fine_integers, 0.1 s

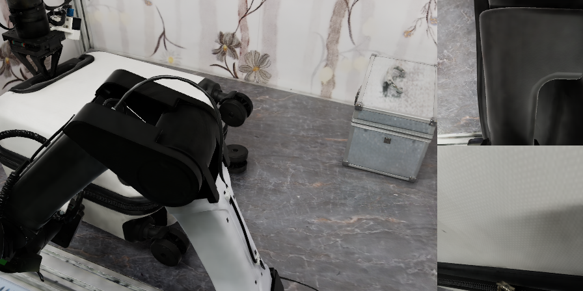R 78 85 117, 88 30 -36, 15 -90 -40, 7. L 266 274 212, -2 0 -100, -5 -100 0, 28. Camera -301 -367 642, 72 32 -62, 41 -91 0
7808,8453,11740,-22869,1315,-14488,661,26646,27387,21210,31369,-845,-274,2766

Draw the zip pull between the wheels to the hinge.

7847,7264,11833,-22721,1672,-14425,236,26917,27047,20510,31461,-745,-465,1626
